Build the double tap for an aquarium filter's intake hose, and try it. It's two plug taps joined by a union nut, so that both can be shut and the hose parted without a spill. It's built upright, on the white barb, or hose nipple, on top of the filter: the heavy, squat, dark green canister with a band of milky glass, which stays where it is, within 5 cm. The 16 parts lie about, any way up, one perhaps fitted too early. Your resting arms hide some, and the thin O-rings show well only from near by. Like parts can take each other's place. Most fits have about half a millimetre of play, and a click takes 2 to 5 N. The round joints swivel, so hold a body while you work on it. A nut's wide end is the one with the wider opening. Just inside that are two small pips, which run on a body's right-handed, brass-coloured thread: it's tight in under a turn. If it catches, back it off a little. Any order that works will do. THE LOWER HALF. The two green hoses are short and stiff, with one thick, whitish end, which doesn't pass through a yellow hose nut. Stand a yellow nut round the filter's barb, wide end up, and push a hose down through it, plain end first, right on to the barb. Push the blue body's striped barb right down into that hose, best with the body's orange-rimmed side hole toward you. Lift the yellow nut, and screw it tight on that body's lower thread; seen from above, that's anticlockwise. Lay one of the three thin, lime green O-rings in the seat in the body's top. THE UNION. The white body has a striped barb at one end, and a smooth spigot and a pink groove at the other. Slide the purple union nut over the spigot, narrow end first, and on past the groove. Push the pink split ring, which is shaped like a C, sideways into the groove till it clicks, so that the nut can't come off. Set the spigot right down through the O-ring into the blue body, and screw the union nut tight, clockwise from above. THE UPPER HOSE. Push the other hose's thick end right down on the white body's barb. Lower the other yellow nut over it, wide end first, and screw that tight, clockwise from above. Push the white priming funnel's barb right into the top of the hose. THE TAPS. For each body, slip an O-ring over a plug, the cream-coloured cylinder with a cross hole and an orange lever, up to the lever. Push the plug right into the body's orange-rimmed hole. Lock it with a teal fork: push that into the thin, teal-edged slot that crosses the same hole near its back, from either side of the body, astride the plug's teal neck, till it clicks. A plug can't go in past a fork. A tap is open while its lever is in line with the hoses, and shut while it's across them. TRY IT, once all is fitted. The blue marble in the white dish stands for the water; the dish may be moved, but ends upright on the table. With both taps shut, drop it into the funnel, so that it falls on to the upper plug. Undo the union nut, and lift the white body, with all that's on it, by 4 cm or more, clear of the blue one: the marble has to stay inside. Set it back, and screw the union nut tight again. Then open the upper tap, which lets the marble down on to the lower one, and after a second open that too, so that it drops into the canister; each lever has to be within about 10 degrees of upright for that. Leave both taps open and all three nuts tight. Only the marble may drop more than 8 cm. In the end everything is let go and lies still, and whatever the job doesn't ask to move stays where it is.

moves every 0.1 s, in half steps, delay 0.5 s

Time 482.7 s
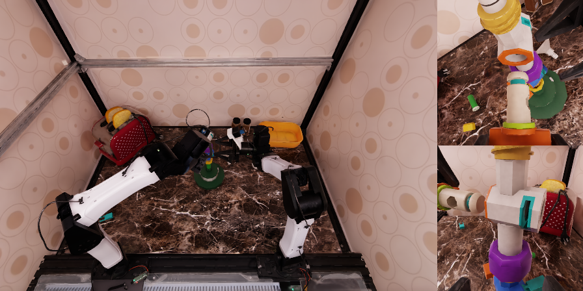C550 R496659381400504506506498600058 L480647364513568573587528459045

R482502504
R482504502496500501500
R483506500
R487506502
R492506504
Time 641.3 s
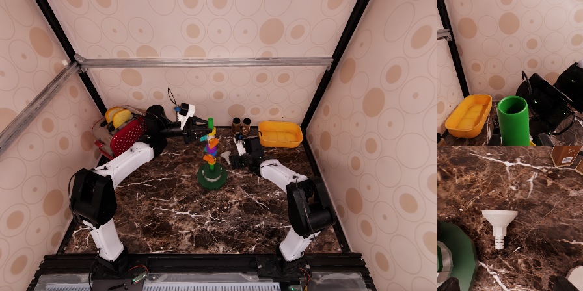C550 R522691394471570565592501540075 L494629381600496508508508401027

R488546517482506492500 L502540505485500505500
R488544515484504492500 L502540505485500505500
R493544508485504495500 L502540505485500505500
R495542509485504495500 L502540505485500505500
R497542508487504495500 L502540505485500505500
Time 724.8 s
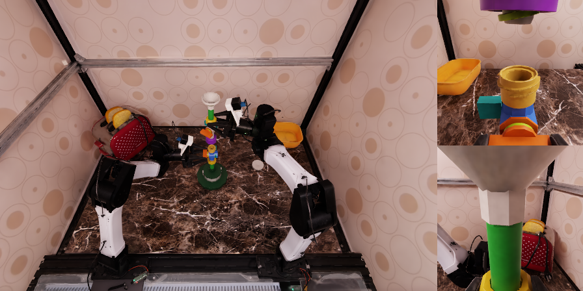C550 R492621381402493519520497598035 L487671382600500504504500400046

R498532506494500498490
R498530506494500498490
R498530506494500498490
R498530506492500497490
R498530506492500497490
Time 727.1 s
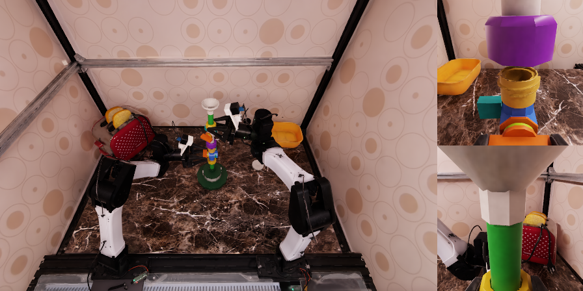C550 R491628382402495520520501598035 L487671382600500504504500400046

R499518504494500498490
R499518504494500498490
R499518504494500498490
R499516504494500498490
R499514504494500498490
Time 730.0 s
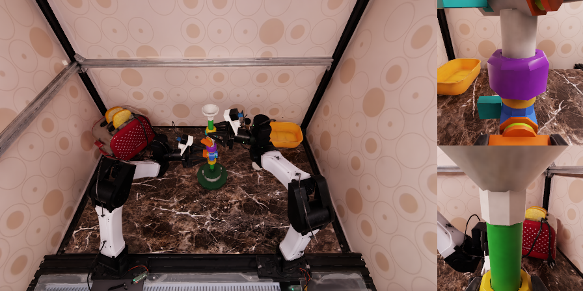C550 R491635382402496520520501598035 L487671382600501504504499400046

R500514500
R500514500
R500514500
R500514500
R500514500
R499514502
R499514502494500498490
R499514502494500498490
R499514502494500498490
R499514502494500498490
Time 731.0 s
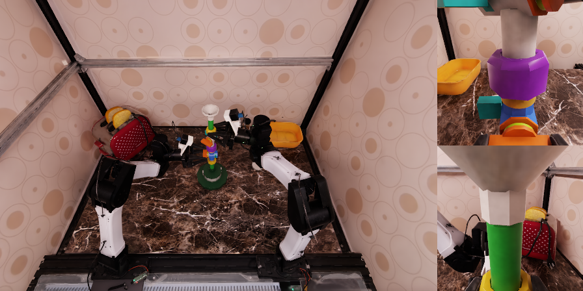C550 R491635382402496520520500598035 L487671382600501504504499400046

R499514502494500498490
R499514502
R499514502
R500504500498500499490
R502496501502500501490
R502496501500500500519
R502498501500500500519
R502494501502500501513
R502472501511500504500
R503460499515500505500
R503458499517500506500
R503458499517500506500
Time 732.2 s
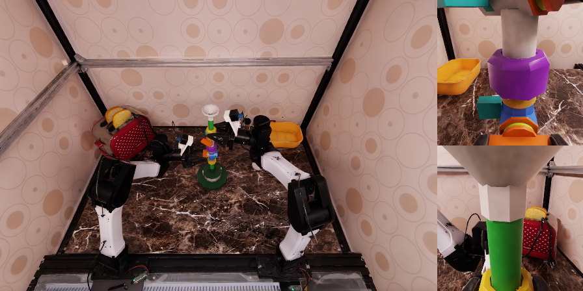C550 R491636382402497520520503598046 L487671382600501504504499400046

R503460499515500505500
R516464491513498505500
R531472485511494504500
R545484480508494503505
R557492476504494499506
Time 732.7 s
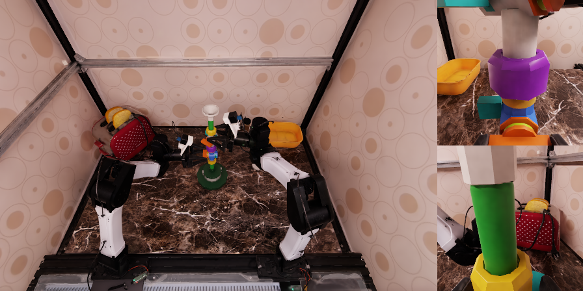C550 R491639382402499520520506598053 L487671382600501504504499400046

R562506473501492498500
R565516472499488496500
R569532478500488494500
R570544480501486492500
R548536479500488494500
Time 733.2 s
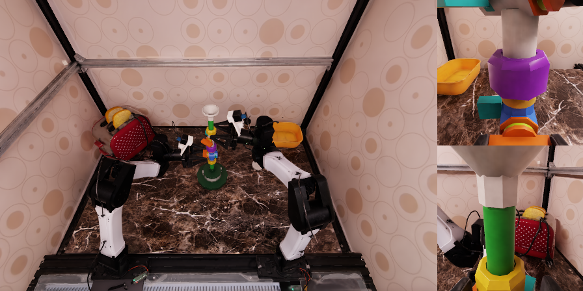C550 R495636383402495519519499598056 L487671382600501504504499400046

R539550486498490493500
R536572494492492493500
R530572498490494492500
R507582498486492493500
R482584496483488494500
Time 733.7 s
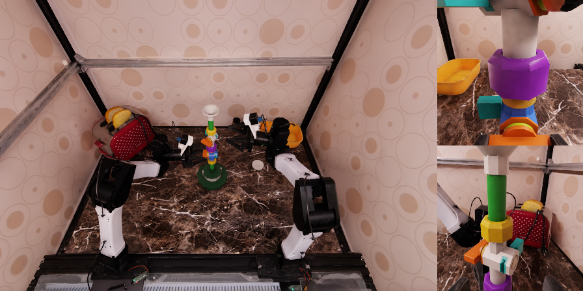C550 R510639382402497517517496598058 L487671382600501504504499400046

R461574495487490495500
R451562495490492499500
R459542496492496497500
R467534497494498498500
R473528499492500499500
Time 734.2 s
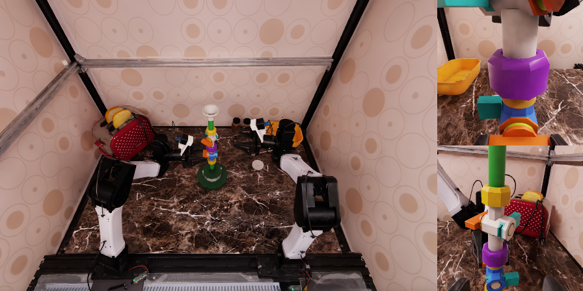C550 R516648383401502515515495599058 L487671382600501504504499400046

R473528497492498499500
R476530496490498499500
R479530495487498500500
R480528495487498500500
R479528495487498500500
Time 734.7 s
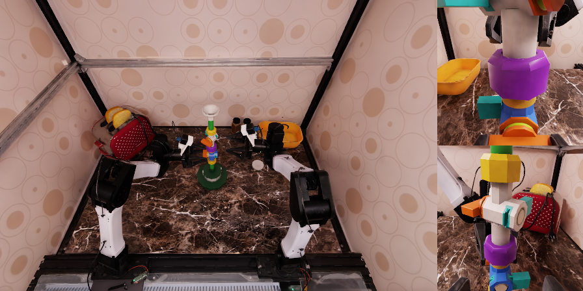C550 R509654382401503511510496599058 L487671382600501504504499400046

R479530493485498499500
R485528495485498499500
R491526495486500497500
R495526496488500498500
R497524497488500498500
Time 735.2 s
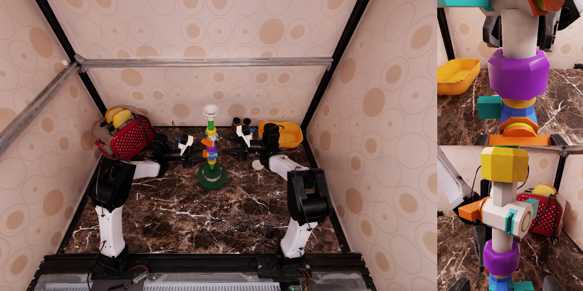C550 R505655382400503509509494599058 L487671382600501504504499400046

R496524494488500498500
R496524494488498498500
R498522495488498498500
R497516497492498499500
R499512497
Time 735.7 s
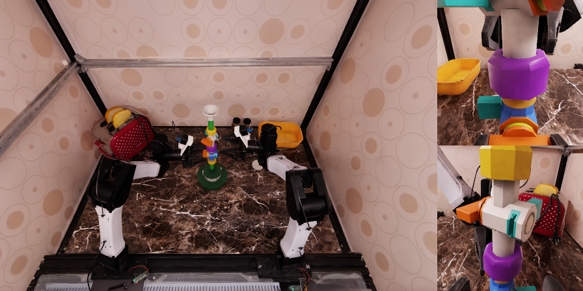C550 R503656382400503509509495600058 L487671382600501504504499400046

R499506497
hold
hold
R500496500
R500496500
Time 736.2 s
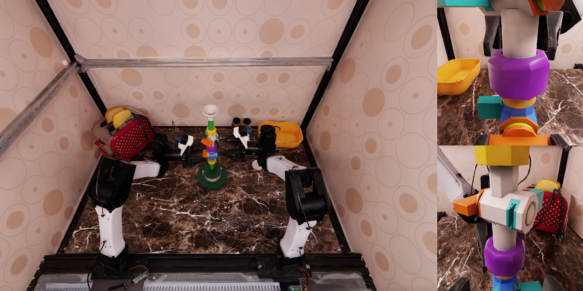C550 R502658381400504508508500600058 L487671382600501504504499400046

R500496500
R500496500
hold
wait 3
R482498504500504500500
R468498508500506500500
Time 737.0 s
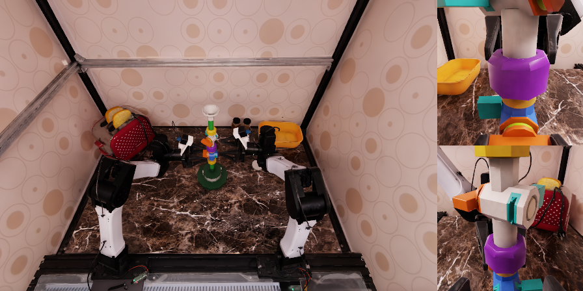C550 R502659381400504508508501600058 L487671382600501504504499400046

R458498511500510500500
R466498513500512500500
R476496515500510500500
R482498515500508500500
R483500513
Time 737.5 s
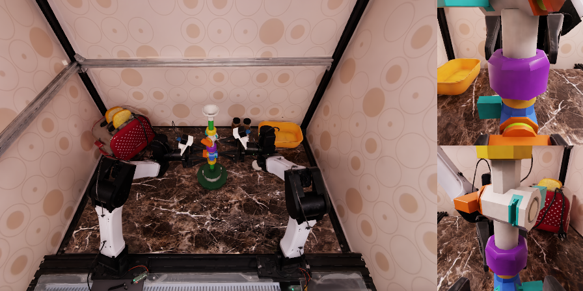C550 R501659381400504507507500600058 L487671382600501504504499400046

R483496511
R482492509502504501500
R484490509
R485490512
R492488512
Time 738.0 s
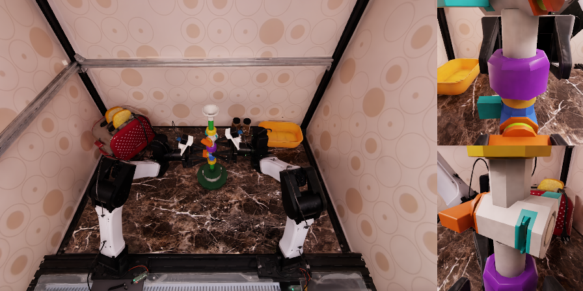C550 R494659381400504509509502600058 L487671382600501504504499400046

R497486514506504500500
R500484513506504500500
R500486513506504500500
R500490511
R501494509
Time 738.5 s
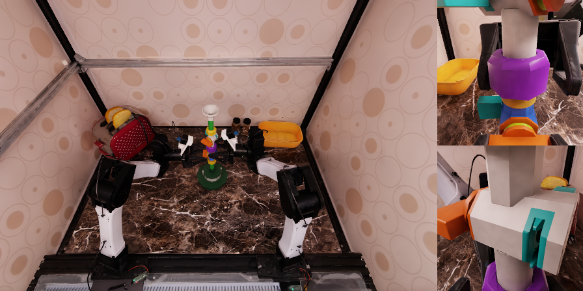C550 R491661380400504508508503600058 L487671382600501504504499400046

R500496506
R501498504
hold
hold
hold
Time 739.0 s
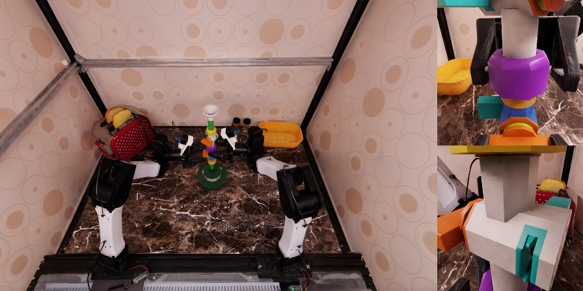C550 R491659381400504509509502600058 L487671382600501504504499400046

hold
R500500500500500500472
R500500500500500500472
R500500500500500500485
R500500500500500500491
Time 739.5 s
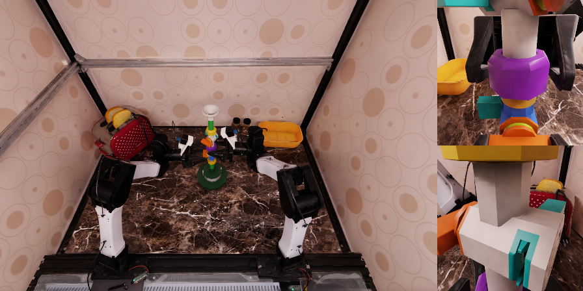C550 R491659382401504510510501600058 L487671382600501504504499400046

R500500500500500500491
R500500500499500502491
hold
hold
R504510508497510497490 L502500505500490500490
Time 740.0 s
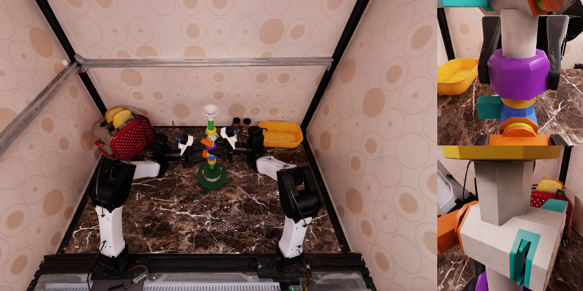C550 R491659382401504510510501600040 L487671382600501504504499400046

R505520515494522492490 L504502512499478502490
R507516515494532494490 L502498511500466500490
R508514513493542495490 L501494509501458498490
R511516512492546497490 L499494508501454498490
R512516513492548497490 L499494508501454498490
R512518513490548499490 L499494510501452498490
R512520513490548499490 L497494509501452498490
